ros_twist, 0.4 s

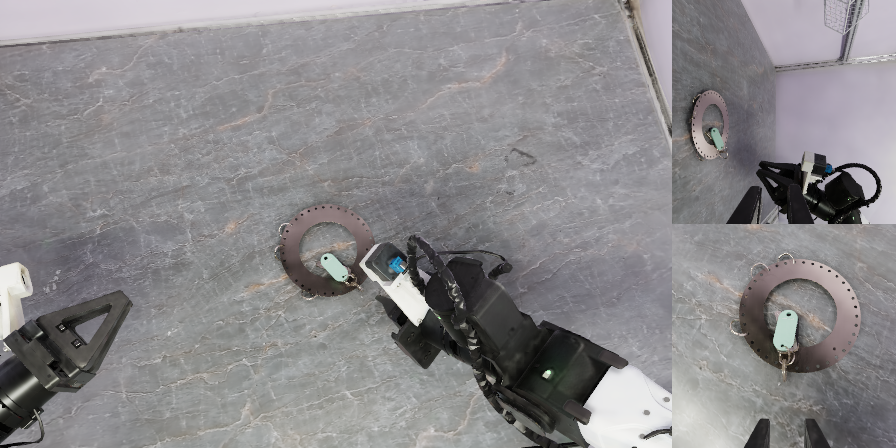R 248 -74 93, 50 49 -72, 70 -71 0, 20. L 249 224 195, 64 -75 -14, -3 -21 98, 14. Camera 127 3 741, 33 -3 -94, -11 -99 0

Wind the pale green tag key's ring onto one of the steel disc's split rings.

finished: true
